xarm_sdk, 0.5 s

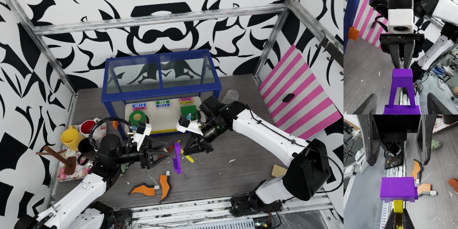R 173 -33 236, -36 80 -49, 85 5 -53, 9. L 182 42 257, 5 -100 -5, -84 -7 53, 61. Camera -93 30 889, 56 -4 -83, -10 -99 -3
right.set_servo_cartesian([173.3, -32.5, 236.4, -133.0, -44.0, 56.9])
right.set_gripper_position(83)
left.set_servo_cartesian([181.9, 41.9, 257.4, 95.2, -57.8, -1.7])
left.set_gripper_position(545)

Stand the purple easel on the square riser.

right.set_servo_cartesian([249.0, -35.5, 211.4, -161.6, -47.3, 63.1])
right.set_gripper_position(0)
left.set_servo_cartesian([199.1, 72.7, 215.1, 118.1, -45.4, -8.0])
left.set_gripper_position(546)
